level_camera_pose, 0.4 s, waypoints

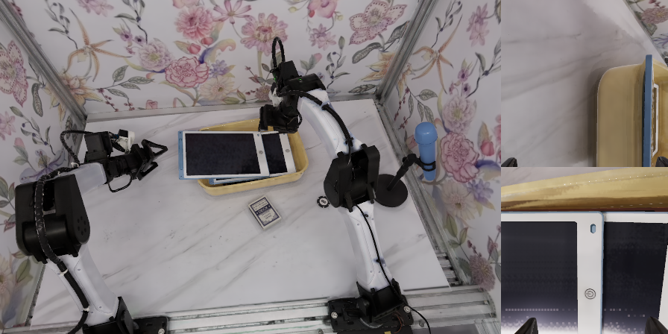R 46 714 609, -34 91 24, 94 32 12, 63. L -309 770 548, 62 52 59, 56 -82 13, 83. Camera 847, -2 84 55, 100 2 0
R511678402466591524594532512063 L423692387562552559556418513083

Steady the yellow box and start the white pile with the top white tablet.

R528679407478593529597517518064 L427684387564534569541409507084
